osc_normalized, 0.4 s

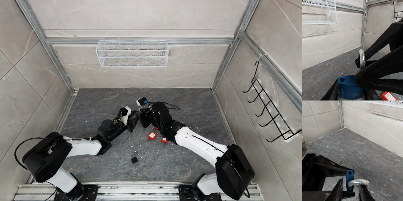R 336 -4 248, 65 67 -37, 72 -70 0, 23. L 344 15 215, 71 -70 0, -70 -71 0, 38. Camera -120 -65 880, 65 0 -76, 0 -100 0

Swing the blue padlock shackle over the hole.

[0.031, 0.030, -0.002, 0.002, 0.008, -0.002, 0.53, 0.002, 0.002, 0.000, 0.000, 0.000, 0.005, 1.00]
